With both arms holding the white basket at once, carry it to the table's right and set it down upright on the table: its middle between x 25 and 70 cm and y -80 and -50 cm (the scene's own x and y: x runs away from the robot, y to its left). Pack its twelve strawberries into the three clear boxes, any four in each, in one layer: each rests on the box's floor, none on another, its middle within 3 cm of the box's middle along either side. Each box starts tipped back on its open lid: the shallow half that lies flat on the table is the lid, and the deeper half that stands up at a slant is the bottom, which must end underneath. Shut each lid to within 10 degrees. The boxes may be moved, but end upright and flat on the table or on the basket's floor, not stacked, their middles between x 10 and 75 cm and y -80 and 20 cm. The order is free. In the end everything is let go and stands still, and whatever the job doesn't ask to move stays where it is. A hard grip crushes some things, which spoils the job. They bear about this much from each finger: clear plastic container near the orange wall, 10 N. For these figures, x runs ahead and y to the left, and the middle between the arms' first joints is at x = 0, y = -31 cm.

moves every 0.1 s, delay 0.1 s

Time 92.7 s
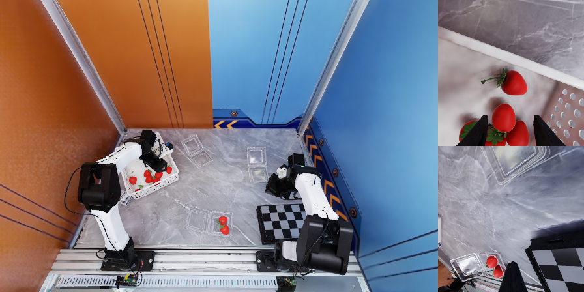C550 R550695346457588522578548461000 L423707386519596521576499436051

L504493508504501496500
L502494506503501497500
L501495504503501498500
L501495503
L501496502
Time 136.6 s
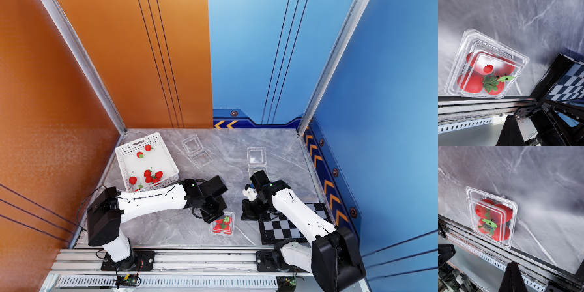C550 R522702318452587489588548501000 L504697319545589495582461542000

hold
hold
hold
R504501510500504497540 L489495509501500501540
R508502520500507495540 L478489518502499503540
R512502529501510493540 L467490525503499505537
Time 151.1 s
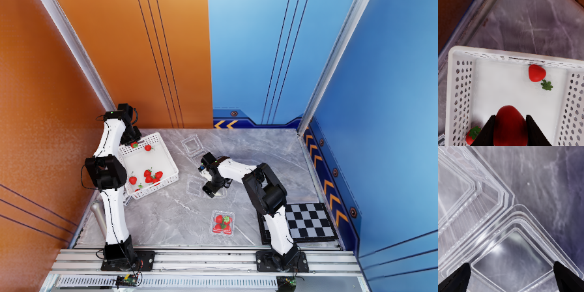C550 R490722363489599510561499579093 L384689413481595527580499560033

R461500492499471500500
R461500492499471503500
R460500494500472505500
R460499494500472507500
R459499495500472507500
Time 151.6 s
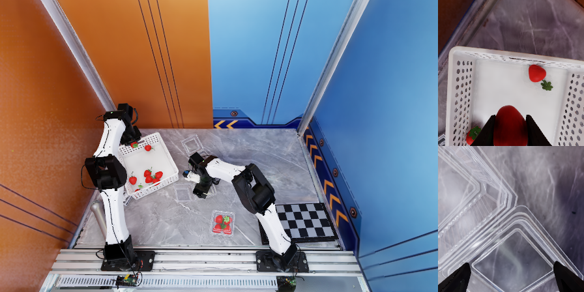C550 R475722363482598507531499595093 L384689413481594527580499560033

R462499495500475507500
R468500494499478506500
R480500493498485504500
R489501493498491502500
R494501493498495501500
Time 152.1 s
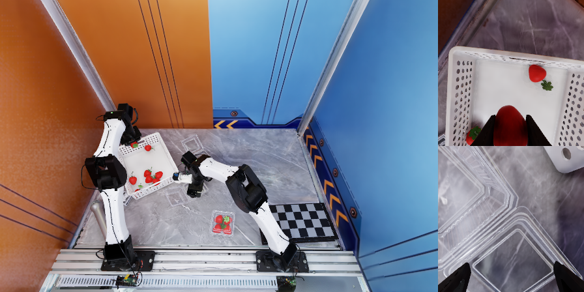C550 R465721364475597504509498600093 L384689413481595527580499560033

R495501493498497501500
R496492493498497501500
R496485493497498501500
R496481494498498501500
R496478496
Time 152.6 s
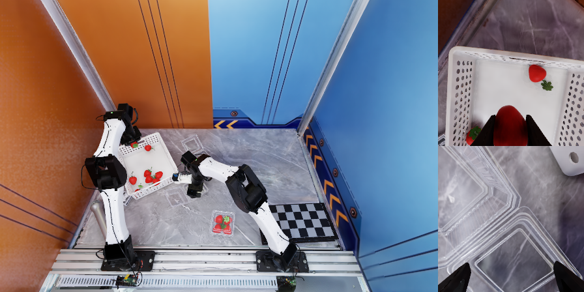C550 R465720363475597503508499600093 L384689413481595527580499560033

R497479495
R497479495
R496478496
R496477497
R496476497
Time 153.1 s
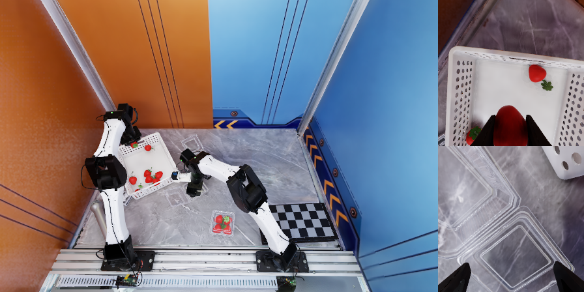C550 R465717363476597501507501600093 L384689413481595527580499560033

R496475497
R495476498501499503500
R495479498501499503500
R495480498501499503500
R496482497501499503500
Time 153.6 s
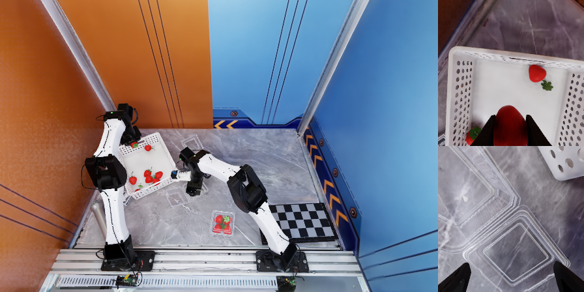C550 R465715363477597501507501600093 L384689413481595527580499560033

R495483498501499503500
R495483498501499504500
R495483499501499504500
R496486499502499503500
R498491500
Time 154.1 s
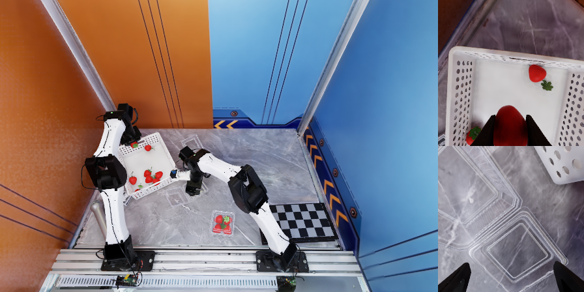C550 R464711362474597501507501600093 L384689413481595527580499560033

R499497500
R500502500
R501503501
R501503501
R501503501
R501503501
R501503501
R501503501
R501503501
R501503501
R501503501
R501503501
R500503500
R500503500
R500503500
R501503500
R501503500
R504500502498504501495
R508497503496507503495
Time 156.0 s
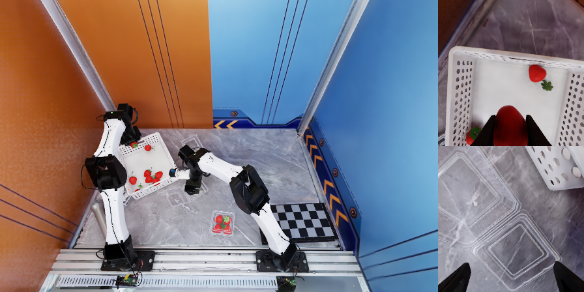C550 R464710362473596502506500600091 L384689413481595527580499560033

R513493503494512505494 L511501490500497501500
R518487505493516508494 L522501479499494502500
R514481505495514508494 L521497479500494502500
R508474506497513510494 L525480482505493504500
R504473505497512511494 L523472483508491505500
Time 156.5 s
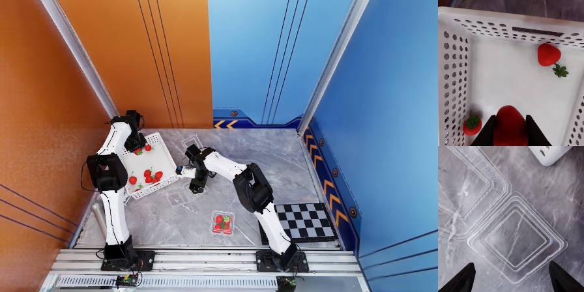C550 R470710364470596500520507598080 L391696406479596518579506561033

R507477502495513510494 L525476474506488506500
R507481502496511508494 L518480479506489505500
R508481504496512508494 L520484478505489505500
R508480503496512509494 L521486475504488505500
R510478503495513509494 L524486469503487505500
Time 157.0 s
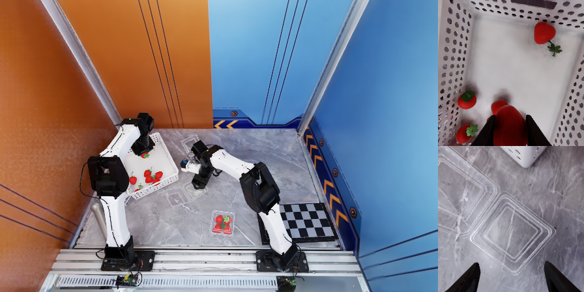C550 R473707365464593499532513594070 L401694397471594516572510569033

R508479504496511508494 L518484474503489504500
R507479505497511509494 L519484471502489504500
R507480503496511509494 L519486467501488505500
R510480502495513509494 L522488460500487506500
R507480503497511508494 L517487466500489505500
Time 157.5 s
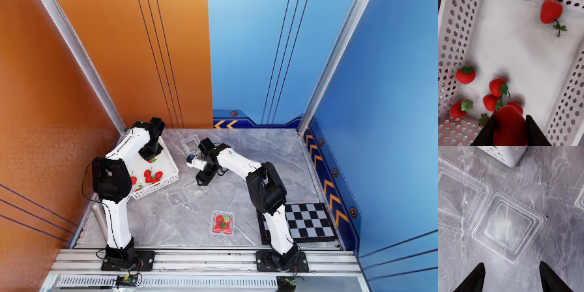C550 R477704366458591500544521587059 L412694389465593513564514576033

R507479504497511509494 L518487465501489504500
R507479504497511509494 L518487463502487505500
R510478504496513510494 L520488457501486505500
R508480504497511508494 L515487465501489505500
R507480503497510508494 L516488464502489504500
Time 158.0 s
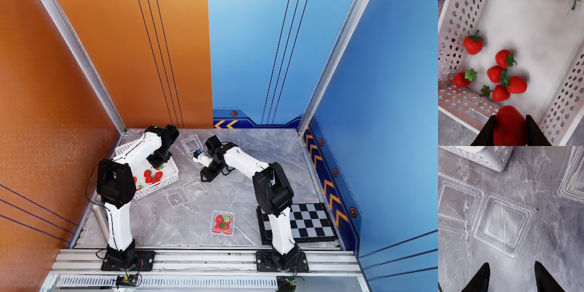C550 R482700368453588502554528579048 L425693379460591510556516581033

R506480503497510509494 L516488462503487504500
R508481503496511509494 L518488457503486504500
R507482503497509508494 L514487465503488504500
R502483503499506506494 L514490464503488503500
R499486500500503505494 L514493463502488503500
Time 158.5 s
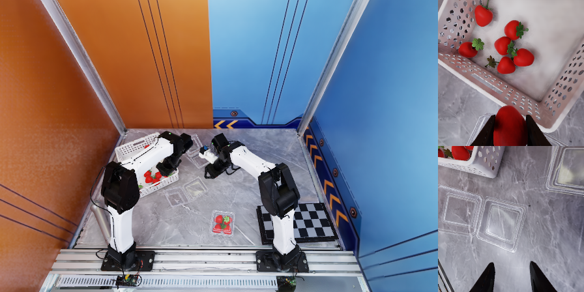C550 R485697369448585504561534572037 L435693369457590509547514587033

R498488499500502504494 L514495461502487502500
R499488499501501504494 L513494464501489502500
R499488499501501504494 L508499469499490502500
R499490499501501503494 L502502474497492502500
R499493501501501502494 L498506477495493502500
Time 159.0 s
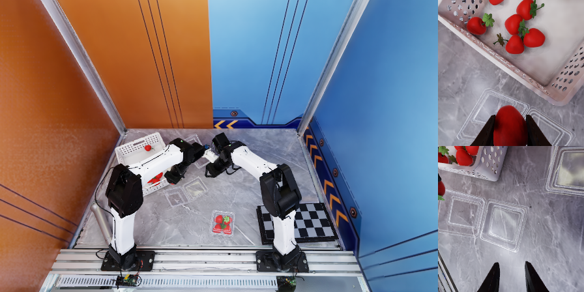C550 R484695369446584505561535571027 L443695361454589508538511592033

R500498501500500501494 L497507479494494502500
R501502501499500500494 L497508481493495503500
R501502500500500500494 L498509481493496503500
R501502500500500499494 L499510481492497503500
R500502499500500499494 L498510481492497503500
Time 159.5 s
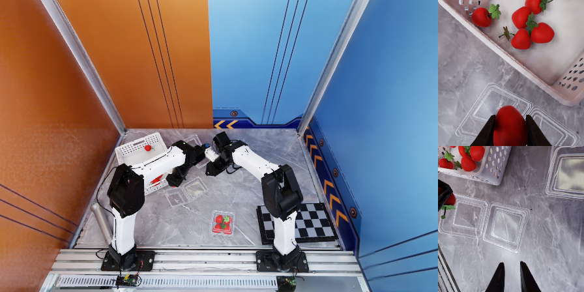C550 R484694369445583505561536571016 L444698359454588505534513593033

R500501500500500499494 L498509482492497503500
R500501500500500499495 L497508482493497503500
R500501500500500499495 L496505483493498503500
R500501500500500499495 L495503485494498503500
L494502486494498503500
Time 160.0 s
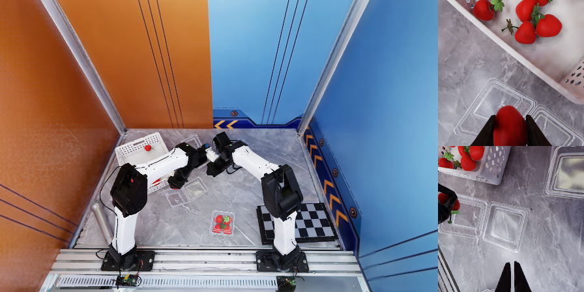C550 R484694369445583505561536571000 L445700358453588503533514593033

L494502486494498503500
L494501486494498503500
L494500487495499502500
L495500490496499502500
L497499494497500501500
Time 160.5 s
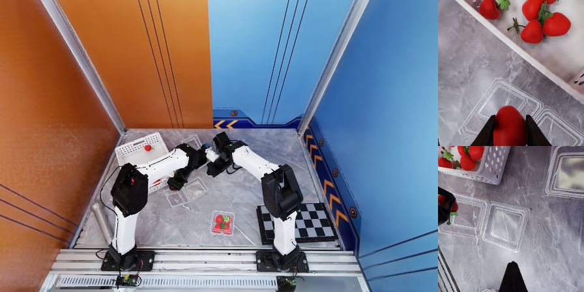C550 R484694369445583505561536571000 L443701355451587499531519593033

L499498498
hold
hold
hold
hold
hold
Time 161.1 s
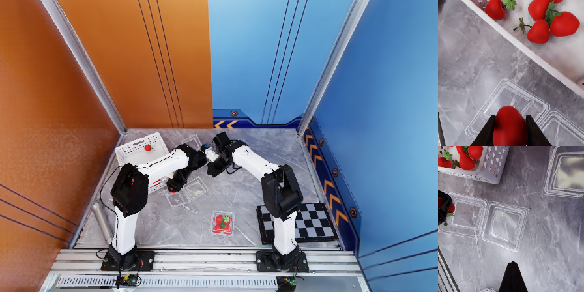C550 R484694369445584505561535571000 L443701354451587497531521593033

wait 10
R512501504500503500500
R525501508500506500500
R538502511499509500500 L499507499500500501500
R546501512500511500500 L497516497498500501500
R538494509502509501500 L497520496
R521488504504504502500 L495529494496500503500
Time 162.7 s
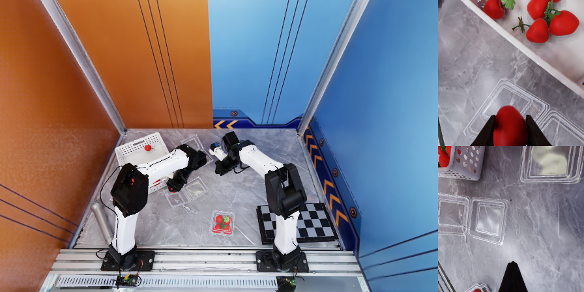C550 R498698374448585508570537561000 L443702354451587497531521593033

R507487501505501502500 L495534494495500503500
R502491498504499502500 L496530495496500503500
R501493497503499502500 L493529493496500502500
R501493497503499502500 L492526492497500501500
R500492497503499502500 L491525491497500501500
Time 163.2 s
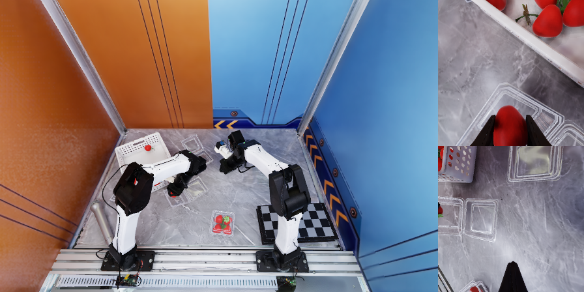C550 R499697374448585510571536560000 L441710351448585494531526591033

R499492497503499502500 L493519495
R499494499 L494516496
R499497499 L492515496
L491514494
R499501499 L491512495
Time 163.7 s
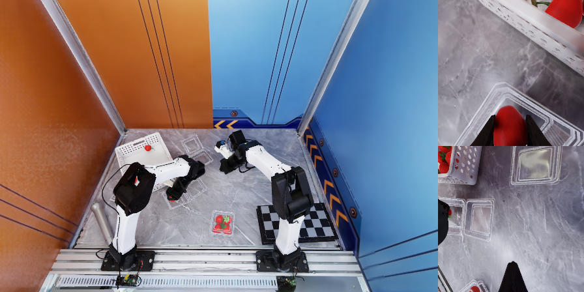C550 R499694374447584513570535562000 L439716349448585492532528591033

L492511496
L492510496
L492508497
L494505498
L495502499
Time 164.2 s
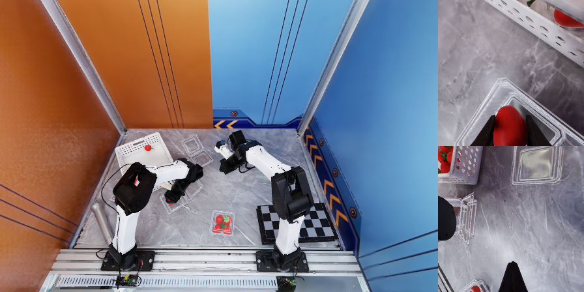C550 R499694374446583513570536562000 L437719348448585491531529591033

L496500499
L496500499
L496500499
L496500499
L497500500
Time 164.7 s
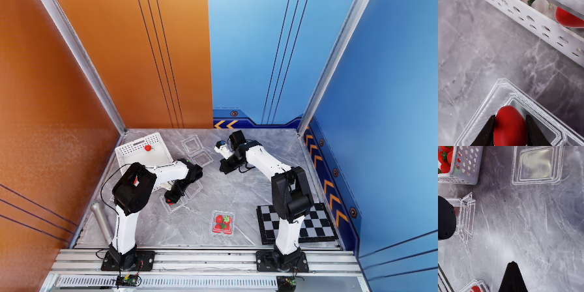C550 R499694374446583513570536562000 L436719347448585492531528591033

L498500500
hold
hold
hold
hold
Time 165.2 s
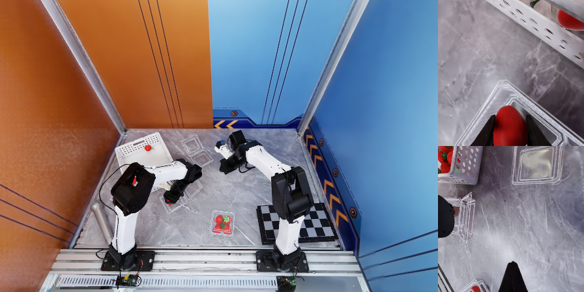C550 R499694374446583513570536562000 L436719347448585492531527591033

L497502501
L494505501
L494505501
L496504502
L499504502
L500504502
L500504502500500501514
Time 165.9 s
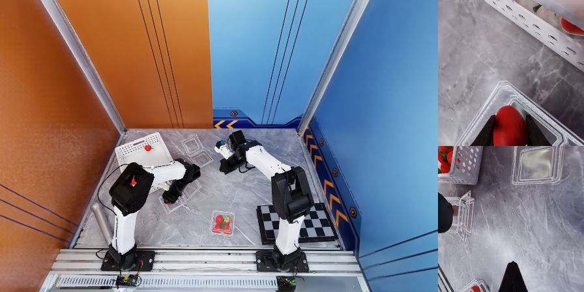C550 R499694374446583513570536562000 L435719347449585492531528591033

L500504502500500501506
L499504501
L499503500
L498503499
L498503499
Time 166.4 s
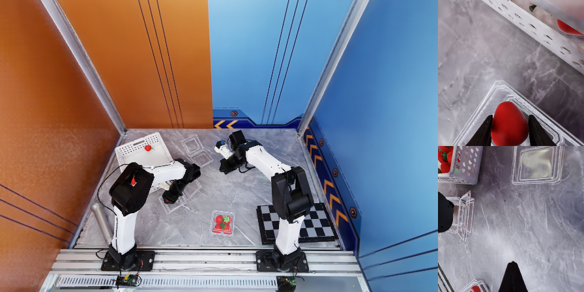C550 R499694374446583512570536562000 L435720348449586493531526591039

L499502499
hold
hold
L500488500
L500477500
L500463499
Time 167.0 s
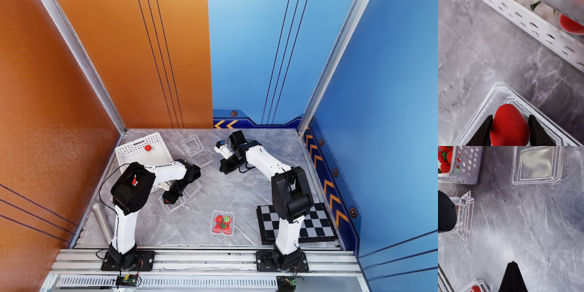C550 R499694374446583512570536562000 L435720348448585491531528591039

L499451499
L497437499502500499500
L494427499504500498500
L488440504501505495515
L482457507497509493515
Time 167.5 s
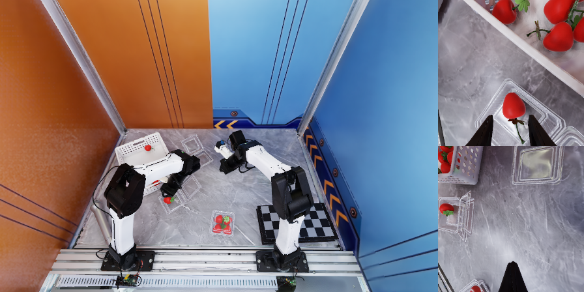C550 R499694374446583512570536562000 L435701351450587495532523592046

L479476511495514489508
L481486515495518486500
L486489520497520482500
L489492523499522479500
L491494526500522478500
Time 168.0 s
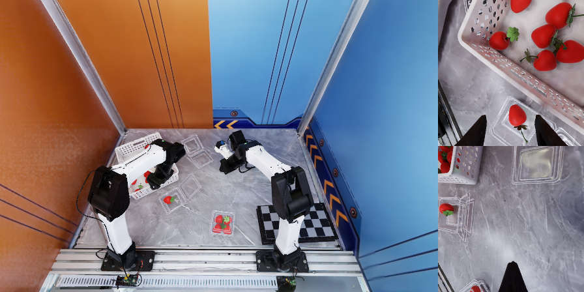C550 R499694374446583512570536562000 L424696357461592495548524584054

L492495527500523477500
L494495528501524477500
L495494530503524476500
L499495530504524476500
L501497531505524476500
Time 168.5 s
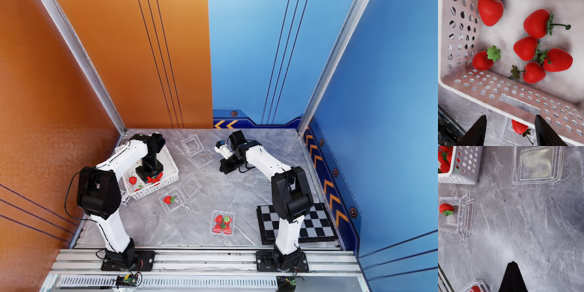C550 R499694374446583512570536562000 L415697365483598495569515571054

L506504526505519481500
L509510521505514486500
L511512517505509490500
L510511514505506493500
L507511512504503494500
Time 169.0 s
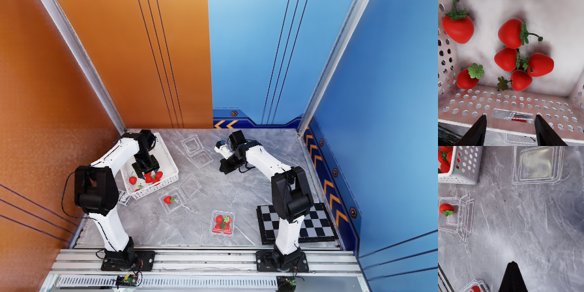C550 R499694374446583512570536562000 L414700369496600498580505560054

L506510511504502495500
L506510511504502495500
L505509511504502495500
L505509511504501495500
L506506509504501496500
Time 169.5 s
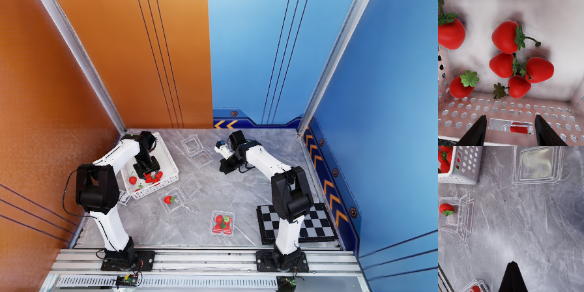C550 R499694374446583512570536562000 L414703371497600498581504559054

L507504508504501496500
L507502508504501496500
L507501508503501496500
L507501507503501496500
L507500507503501496500
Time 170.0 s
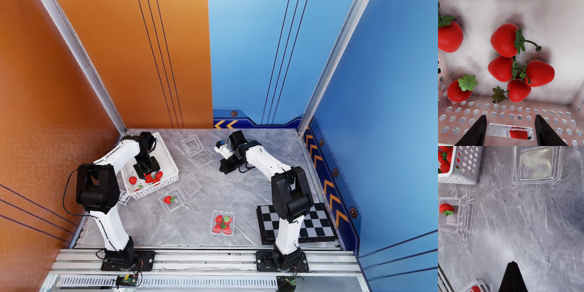C550 R499694374446583512570536562000 L414704371497600498581503559054

L506499506503501497500
L505500504502500498500
L503499502
L502499501
hold
